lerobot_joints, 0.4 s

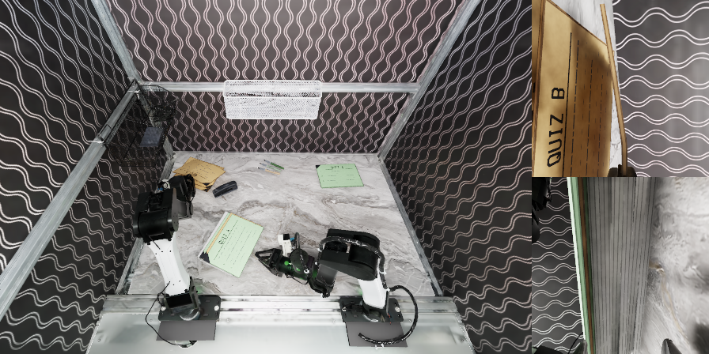R joints 66 117 22 80 -2 88, 165 71 42, 37 89 -27, -9 -26 -96, 45. L joints 11 119 51 50 3 -83, 518 409 82, 94 16 -30, 31 -7 95, 3. Camera -118 53 879, 63 0 -78, 0 -100 0
{"right_j1.pos": 65.6, "right_j2.pos": 117.3, "right_j3.pos": 21.8, "right_j4.pos": 79.6, "right_j5.pos": -2.3, "right_j6.pos": 88.3, "right_grip.pos": 48, "left_j1.pos": 11.4, "left_j2.pos": 118.8, "left_j3.pos": 51.4, "left_j4.pos": 50.3, "left_j5.pos": 3.1, "left_j6.pos": -82.7, "left_grip.pos": 3}

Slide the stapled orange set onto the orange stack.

{"right_j1.pos": 66.2, "right_j2.pos": 120.8, "right_j3.pos": 28.5, "right_j4.pos": 80.7, "right_j5.pos": 0.2, "right_j6.pos": 89.7, "right_grip.pos": 49, "left_j1.pos": 11.8, "left_j2.pos": 126.5, "left_j3.pos": 53.0, "left_j4.pos": 58.5, "left_j5.pos": -1.3, "left_j6.pos": -81.3, "left_grip.pos": 0}
